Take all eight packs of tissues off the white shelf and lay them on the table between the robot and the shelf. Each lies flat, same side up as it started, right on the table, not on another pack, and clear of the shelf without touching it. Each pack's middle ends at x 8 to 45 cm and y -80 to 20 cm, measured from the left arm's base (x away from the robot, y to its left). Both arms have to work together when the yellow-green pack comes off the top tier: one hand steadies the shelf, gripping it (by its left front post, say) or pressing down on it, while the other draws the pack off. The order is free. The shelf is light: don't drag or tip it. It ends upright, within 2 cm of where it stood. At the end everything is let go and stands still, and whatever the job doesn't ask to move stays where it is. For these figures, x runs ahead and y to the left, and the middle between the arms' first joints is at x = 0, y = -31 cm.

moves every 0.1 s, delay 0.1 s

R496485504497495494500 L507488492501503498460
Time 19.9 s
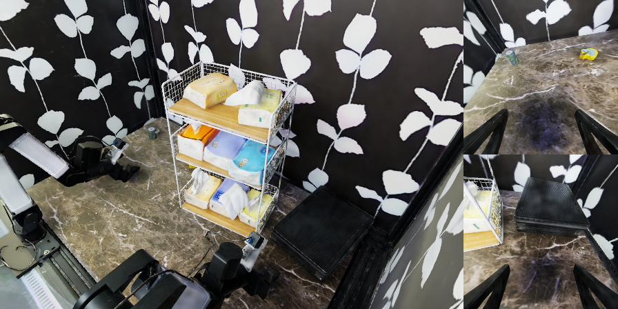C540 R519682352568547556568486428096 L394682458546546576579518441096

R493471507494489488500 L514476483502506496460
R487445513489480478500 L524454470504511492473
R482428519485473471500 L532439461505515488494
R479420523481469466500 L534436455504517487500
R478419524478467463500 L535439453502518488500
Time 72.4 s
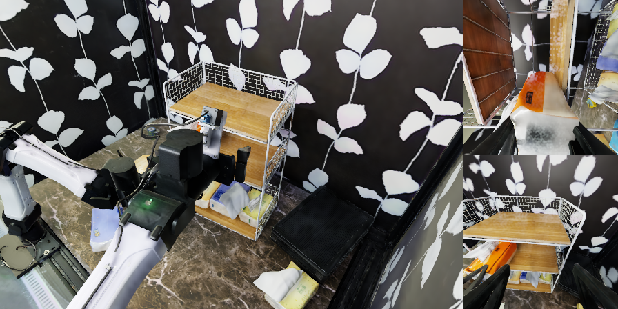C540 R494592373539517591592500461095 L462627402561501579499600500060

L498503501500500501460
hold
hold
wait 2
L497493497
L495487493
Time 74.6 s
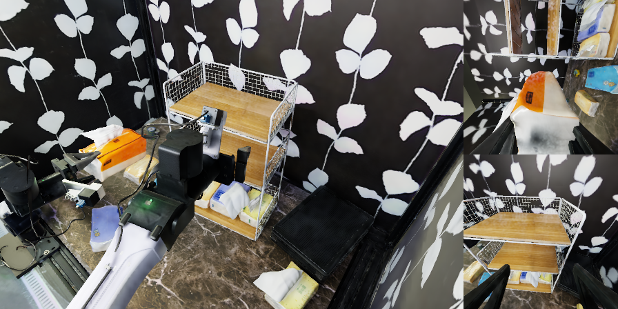C540 R494592373539517591592500461095 L408621388562509578497599490060

L437529555499497509490
R493515503499499500500 L449533559498498508490
R486529506 L459534559497499509490
R476556511496498501500 L475535556497502508490
R469575516494497502500 L490534551497508508490
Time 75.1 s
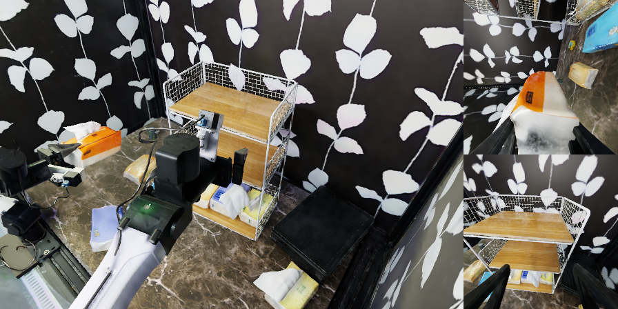C540 R491596373537516591593500462095 L381635414551519584493598483060

R468583519494498503500 L504535547497515506490
R469582519495500503500 L516532544497521502490
R471576521498501502500 L524527545499524498490
R473574525499502502500 L526523549501523496490
R476576529499502502500 L525514551505521494490
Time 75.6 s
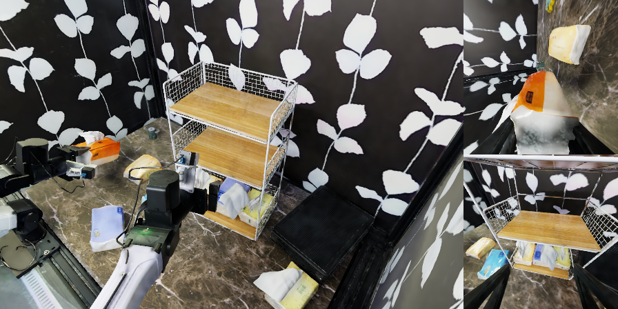C540 R475630380529528591596498471095 L369661438539542582480591463060

R477575530499502503500 L523502557511518492490
R479572532500502503500 L517498560515514492490
R478570534501501503500 L513500559517510493490
R481560531502501503460 L511499542517508494490
R483552526502501502460 L509505525513506496490
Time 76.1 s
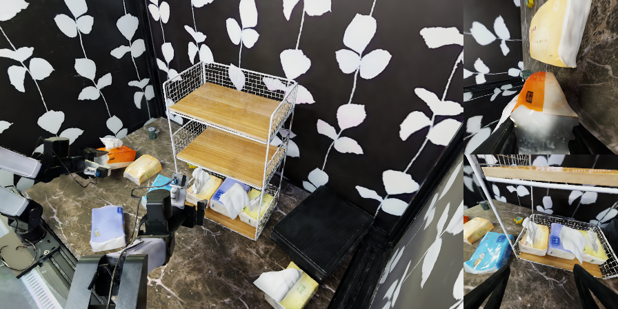C540 R463663393526538589596496474086 L372679457550546574477589460059

R489534518504501502465 L506505510509504498490
R492522515504501502486 L503506504505503499490
R496507511505502502493 L501504501503502499538
R498500507504502502500 L501503501501502500538
R499500503502502501500 L500504500499501500530
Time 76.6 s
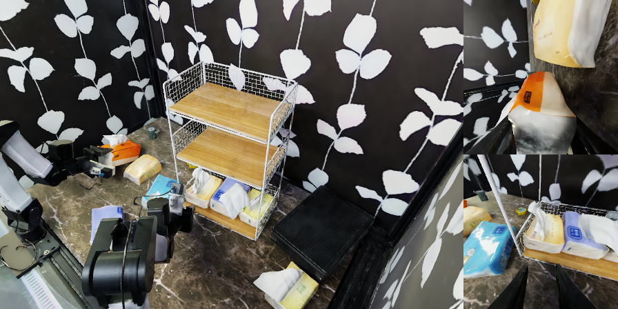C540 R459676399524538589597498475042 L374681462553537576478593470080

R500504500 L500503500
R500506499 L500502500
R500507498 L500502500
R499507498
R500507499
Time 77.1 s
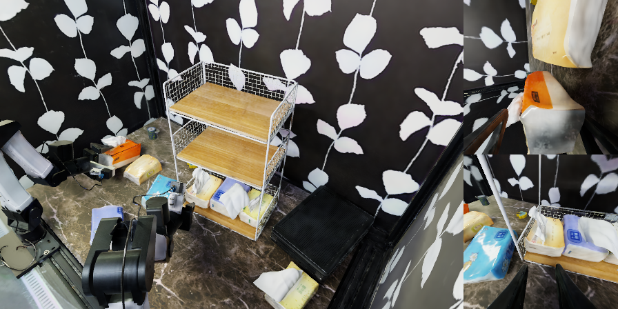C540 R459675400525536590596499474042 L374681461553538576478593469095

R500505499
R500503499
hold
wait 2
R503500506 L489499486
R506500512 L477499470
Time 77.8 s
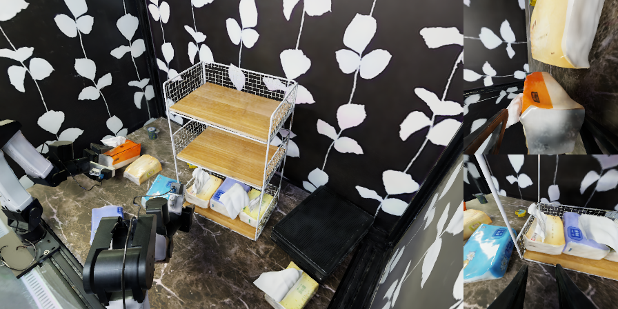C540 R459677400526537589596499473042 L374682461554538575478592469095

R509499520 L475475466
R510500524 L483450471
R514502525 L494444482500503500500
R515505525497499500500 L498464485492503501500
R514507524497499499500 L500501487484502502500
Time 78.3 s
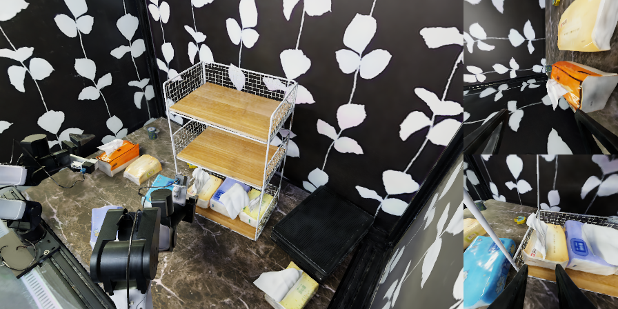C540 R461675409526534590596501472042 L366659454554524581480597484095

R513509523496499499500 L499522488483501502500
R513511523496498499500 L499523490487500502500
R515513525496498499500 L499512494493500501500
R514513521496498499500 L499506497496500501500
R512513516496498499500 L500503498
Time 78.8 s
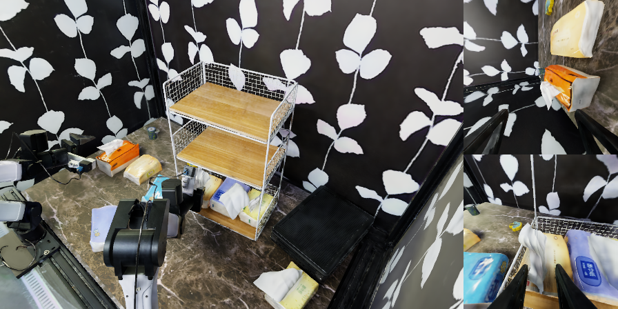C540 R466676419527534590596502470042 L366662451554536576478593471095

R507518507496497499500
R504522503496497499500
R503533500496498498500 L500497501
R503538500498498498500 L500496501
R501535494497498499500 L500496501
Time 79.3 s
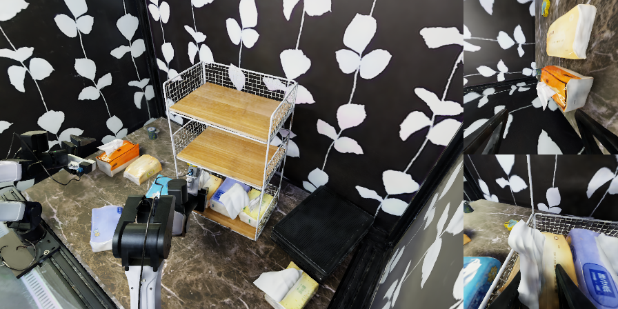C540 R468680423527533590596501471042 L366664450554538575478592469095

R498537485494498499500 L500496501
R494538473490498500500 L500497501
R491539465488498500500
R488539458486498500500
R484538454485499500500
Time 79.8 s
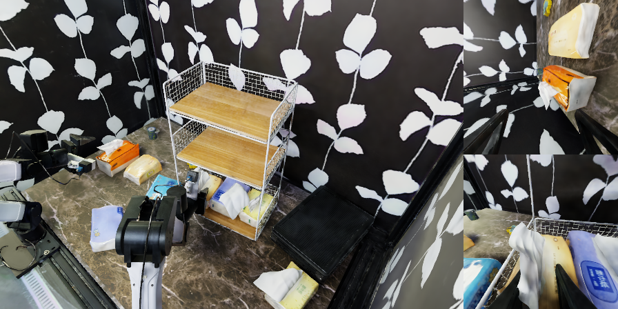C540 R468680420527524593596503471042 L366663451554537575478593470095

R481534452485499500500
R481530452485499500500
R484511456485499500500
R488492462486500501500
R495489475485506502500
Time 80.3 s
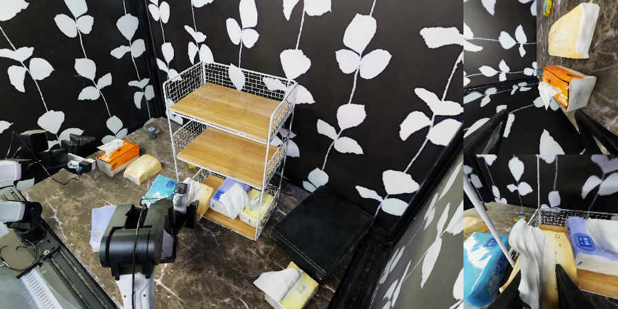C540 R460680406525529592596501473042 L366663451554537575478593470095

R499490486486512503500
R502502491484517504540
R505509492482519504540
R508509489486515503535
R509506488490510501514
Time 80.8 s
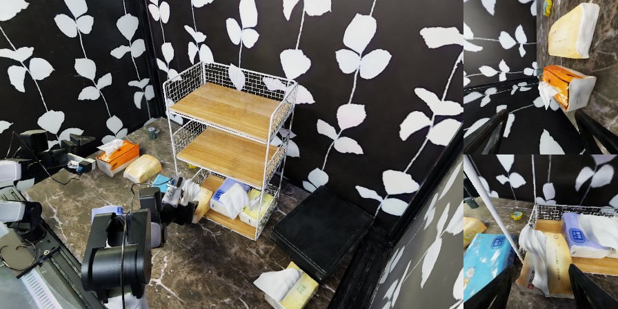C540 R457675404535541584592501461084 L366663451554537575478593470095

R509506488493506500507
R506501492496504500500
R504496495498502500500
R503494497
R502493498
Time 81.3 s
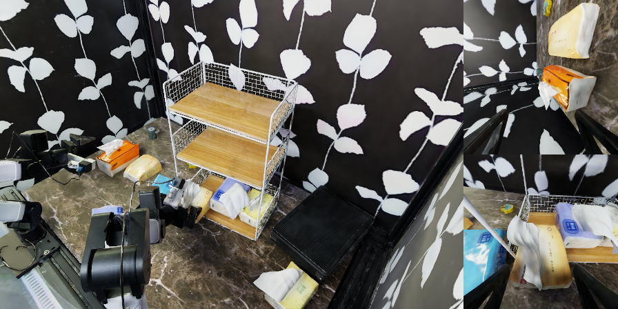C540 R459678401540548578589499455095 L366663451554537575478593470095

R502494500
R501497500
hold
hold
hold
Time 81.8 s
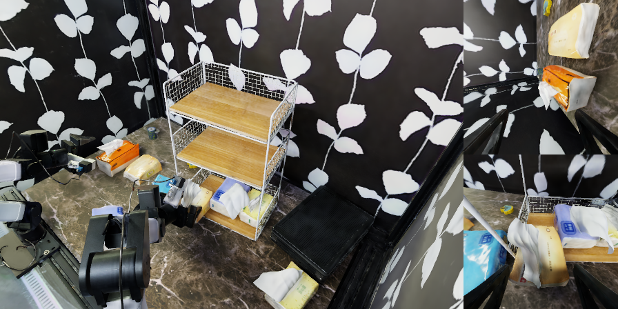C540 R459677401540548578589499455095 L366663451554537575478593470095

hold
R503502504500501500500
R505505508500502500500
R504513508
R503526504
R504538500
R504541499
R504536497
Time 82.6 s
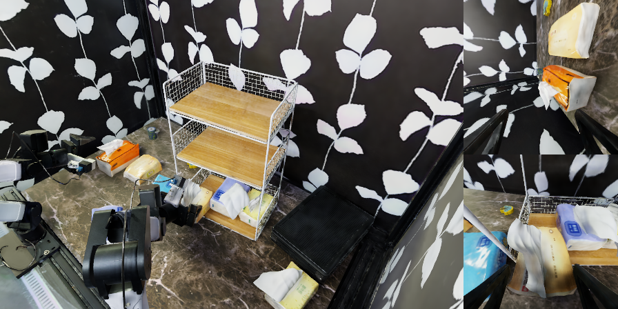C540 R459680404541547578589499454095 L366663451554537575478593470095

R503531497
R502529494
R501529493495499500500
R501529491494499500500
R501529491493498500500
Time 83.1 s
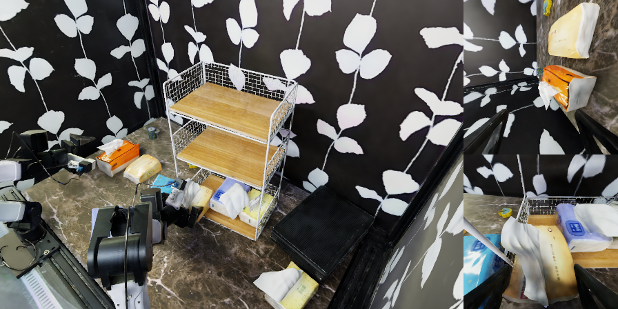C540 R460681406543543580588501452095 L366663451554537575478593470095

R501529490493498500500
R500529490493498500500
R500528490492498500500
R501526491492499500500
R500513495495499500500
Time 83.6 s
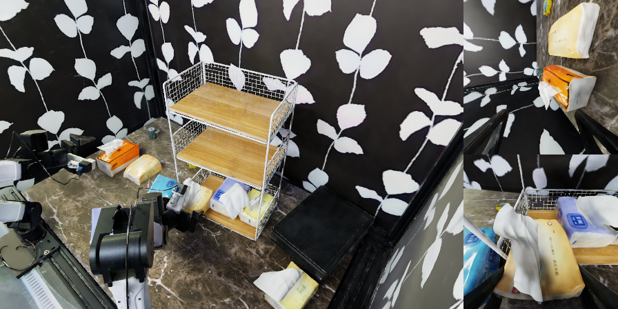C540 R460688403542546578588499453095 L366663451554537575478593470095

R499492503
R499485507505501501500
R500485506505501501500
R500485506505501501500
R500485506505501500500
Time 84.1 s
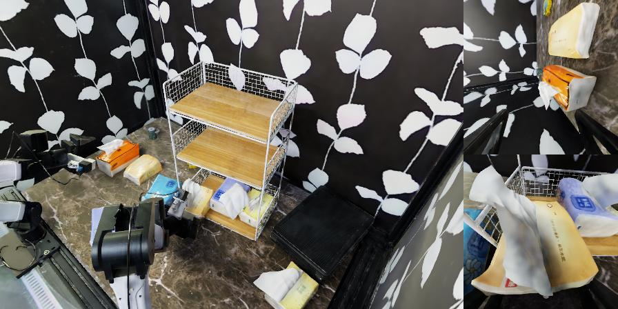C540 R460692401541551576589496454095 L366663451554537575478593470095

R500486506504501500500
R500490505504500500500
R500494503
R500498501
hold
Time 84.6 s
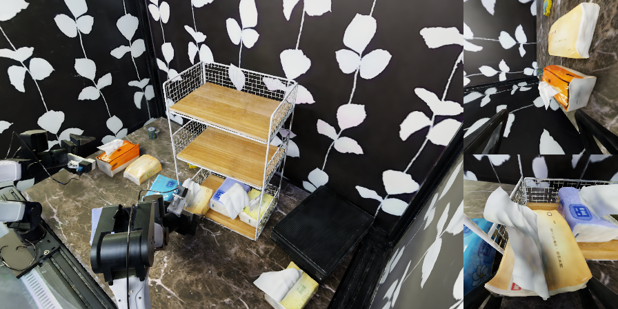C540 R460689403541548577589499454095 L366663451554537575478593470095

hold
hold
hold
R500501499
R501502498499500499460
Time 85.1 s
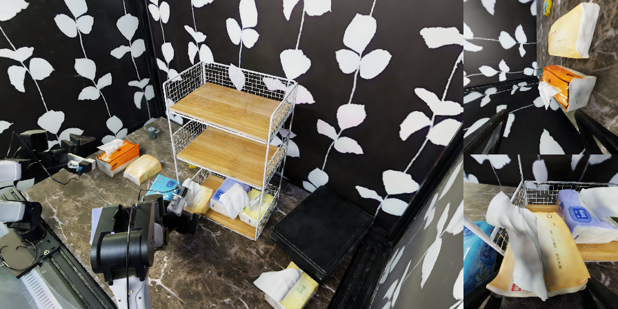C540 R460688403541547578589499454095 L366663451554537575478593470095

R500502498499500500460
R500502498499500500460
R500502498499500500460
R500502498499500500460
R498493495
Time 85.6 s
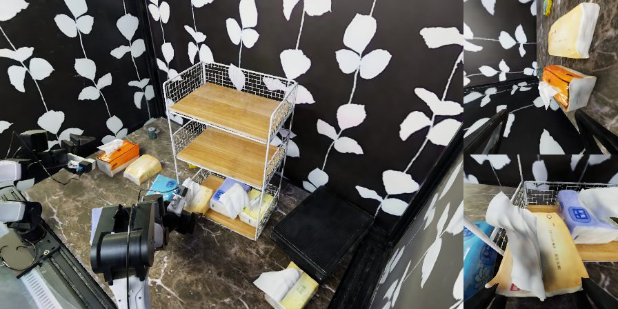C540 R460688403541547578589499454082 L366663451554537575478593470095

R496484491
R491481481
R486481473
R476484459
R471487449
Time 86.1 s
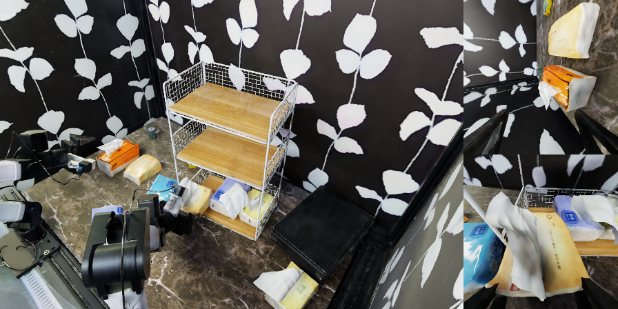C540 R458682397541547578589499454082 L366663451554537575478593470095

R467484446499497500490
R466481447500494500490
R462483460500483500490
R460487470499474500490
R463503482498467499490
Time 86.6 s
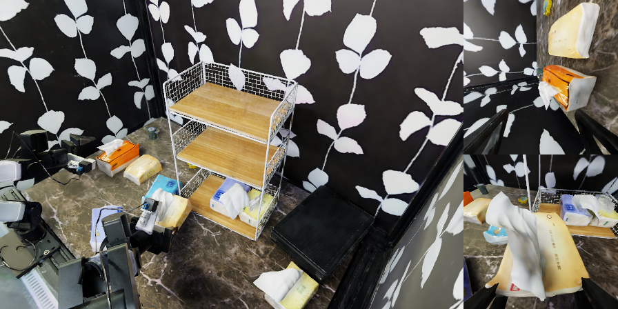C540 R443674378530546584594500466082 L366663451554537575478593470095

R462515490497460498490
R464533499498456499490
R467540506500454500490
R472536509503463502490
R472524508506471503490
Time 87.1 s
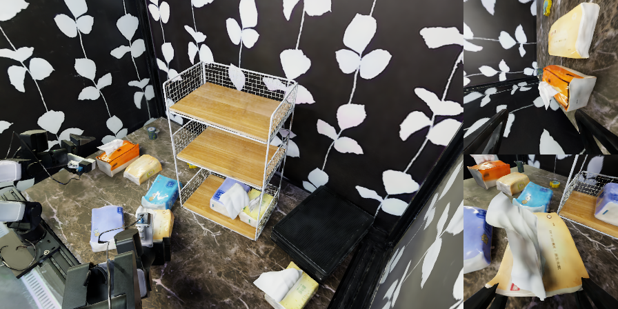C540 R436687372496554584600498506082 L366663451554537575478593470095

R474507508509480503490
R480507503506486502490
R486505500503490501514
R490504498501493501514
R492505497500494500512
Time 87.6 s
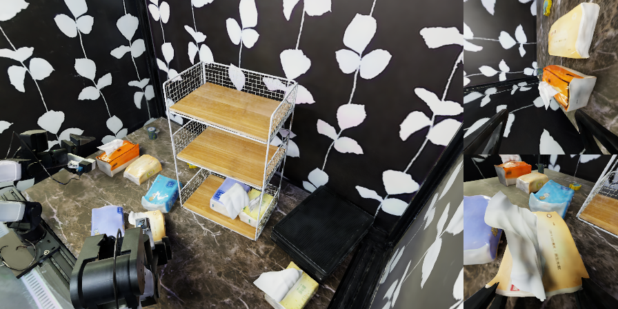C540 R432691375480547586597499523089 L366663451554537575478593470095

R494506497499496500500
R494506497499496500500
R495507497498496501500
R496506497498497501500
R497505497
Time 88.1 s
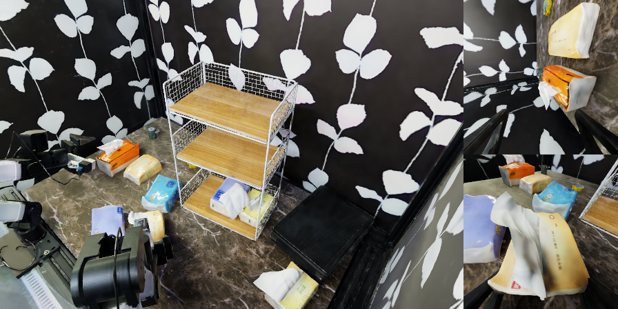C540 R430692375477547585597499526095 L366663451554537575478593470095

R498502499
hold
hold
hold
R501490497
R502480495
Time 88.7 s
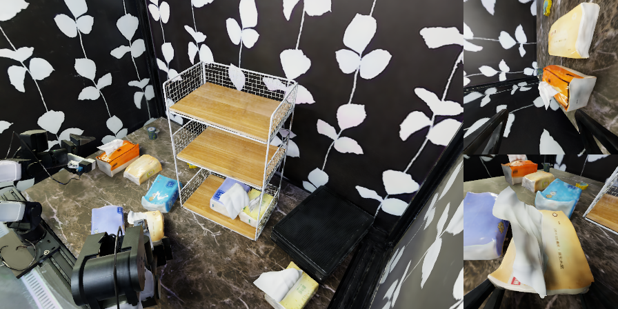C540 R430692374476548585596500527095 L366663451554537575478593470095

R503462490
R504450487
R511452484497503499500
R518460483494506498500
R543485491493517498500
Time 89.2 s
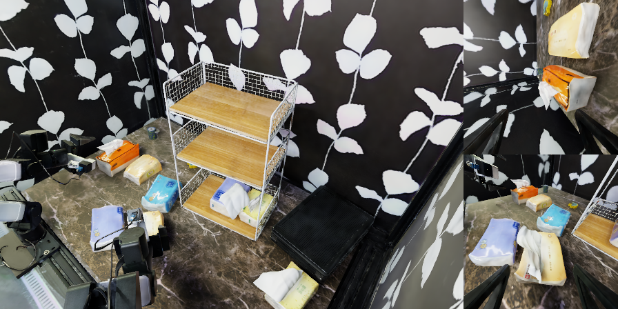C540 R431672372475540588596500527095 L366663451554537575478593470095

R566505499493527498500
R582520505494535498500
R586520506497538500500
R586513507501539500500
R586504510506540500500
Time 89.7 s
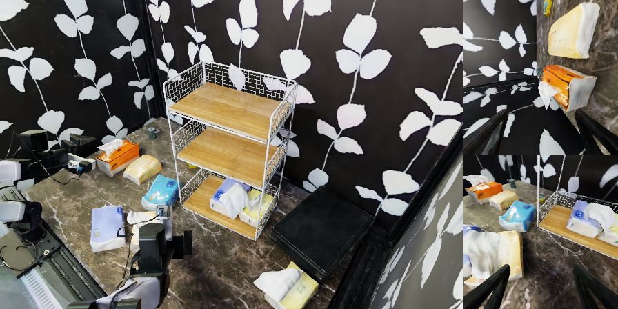C540 R455674373505546589600498495095 L366663451554537575478593470095

R587497513509540498500
R588491515511540497500
R580483517513537496460
R571481515514533496460
R554482510512526497465
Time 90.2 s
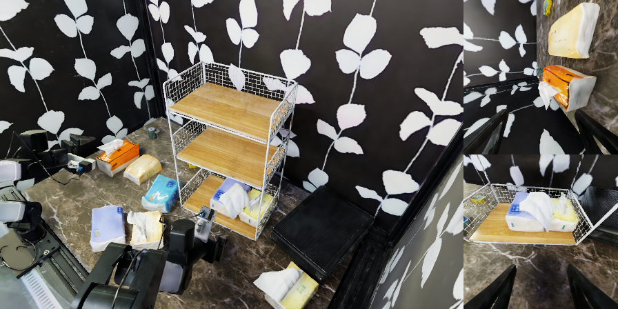C540 R486681377545545577587495451066 L366663451554537575478593470095

R543485506510521497486
R528485504508515498493
R518486503506510499500
R511487501505507499500
R509489501505506499500
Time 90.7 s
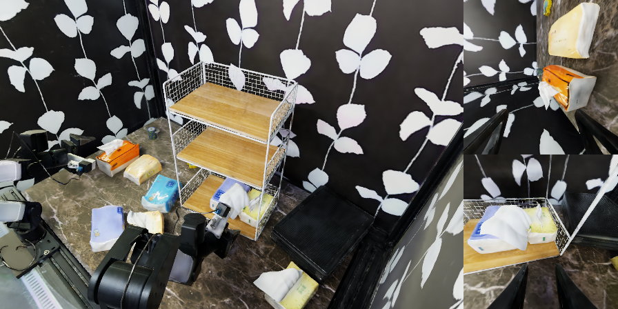C540 R497680379559540570577497437042 L366663451554537575478593470095

R508489501504505499500
R508490501504505499500
R507491501503504500500
R505494500502503500500
R502496500
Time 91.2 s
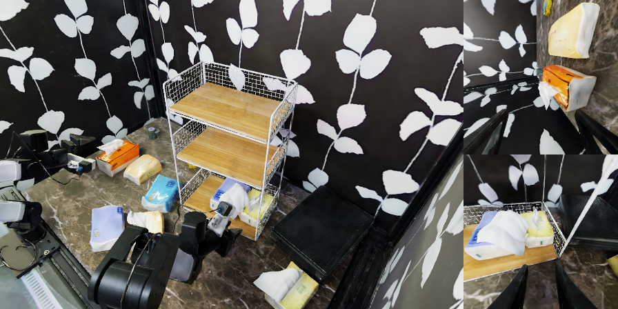C540 R499678379562537569575498434042 L366663451554537575478593470095

hold
hold
hold
hold
R502499505
R506500510
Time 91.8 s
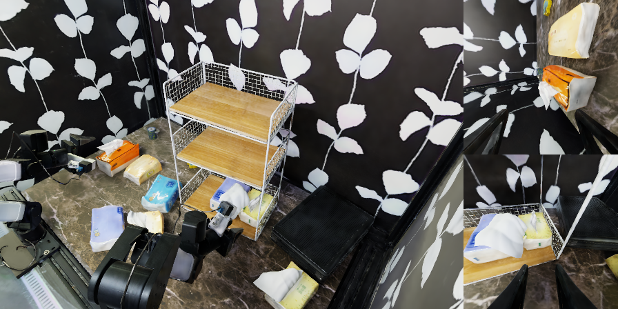C540 R499677379563537568574499432042 L366663451554537575478593470095

R511501517
R515506521
R514513522496499501500
R513515521496498501500
R512515521496498501500
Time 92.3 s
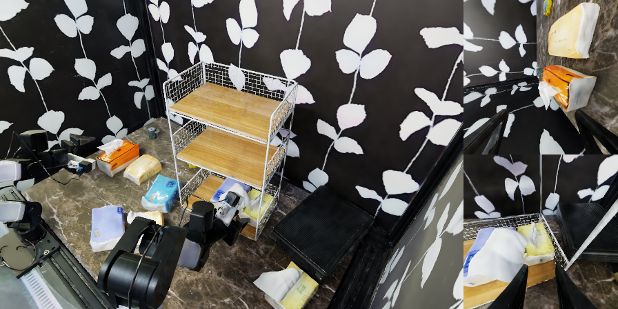C540 R505673387565533568572501431042 L366663451554537575478593470095

R512514521496498501500
R511515521495498501500
R510515520495497501500
R510518520495497501500
R511516522496497500500
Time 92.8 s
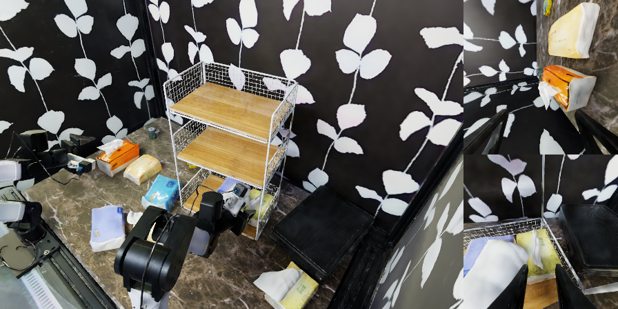C540 R510674396566534568571502430042 L366663451554537575478593470095

R509517519495497500500
R506517516495497500500
R503523509495497500500
R500532504495497501500
R499543500495497501500
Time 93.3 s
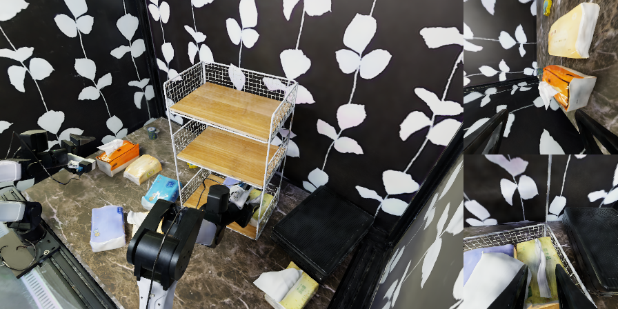C540 R514676402565534568571502430042 L366663451554537575478593470095

R499548500496497500500
R496538495498498500500
R491536487496498500500
R484537475492497502500
R479537467491497502500
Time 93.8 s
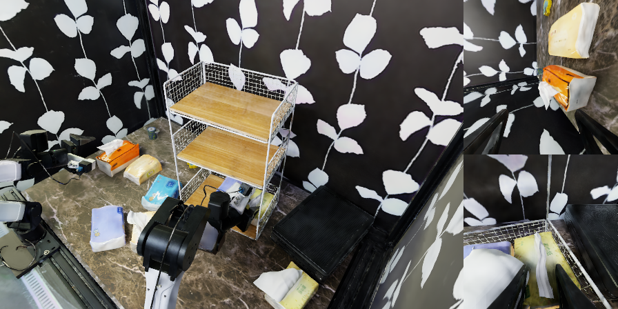C540 R514680403566529569572504430042 L366663451554537575478593470095

R475537459489498503500
R472537455487498504500
R470533453487498504500
R470528452487498504500
R474509457487499504500
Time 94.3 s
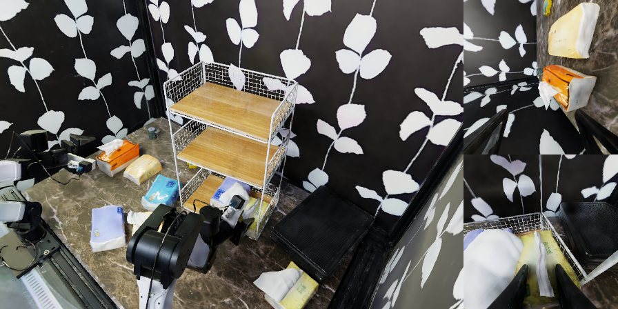C540 R508681390566527570572504431042 L366663451554537575478593470095

R478489464488499503500
R487488476488492504500
R494494486488484506500
R496513491483477508540
R496524491480473509540
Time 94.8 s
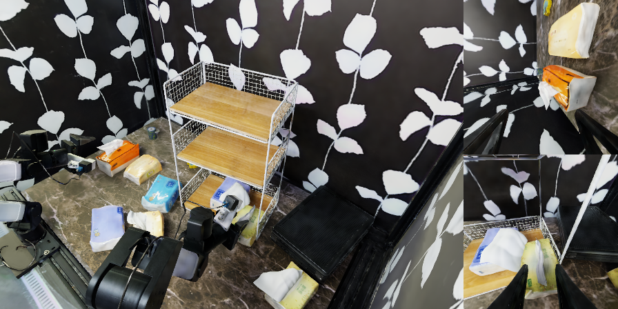C540 R504670381561532573576503435051 L366663451554537575478593470095

R488521497484477507535
R484514503490482504514
R484511504494487502507
R488509503496491501500
R491506503497493501500
